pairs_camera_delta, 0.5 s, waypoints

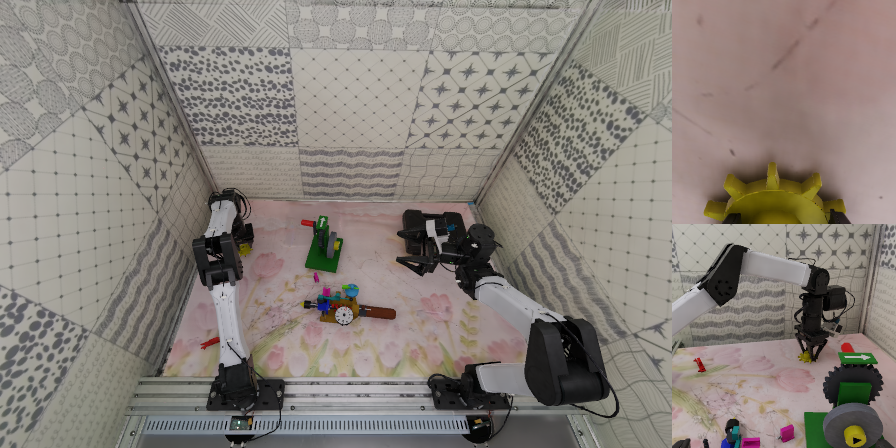R 178 61 734, -99 -14 9, 17 -75 64, 79. L -353 86 1047, -1 63 78, 95 -24 21, 42. Camera 888, 2 -64 -77

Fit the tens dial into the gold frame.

R: rotation rx=+0.0 ry=+0.1 rz=+0.1 grip=+1 | L: position x=-3 y=-1 z=-3 rotation rx=-0.3 ry=-0.2 rz=+0.3 grip=+1
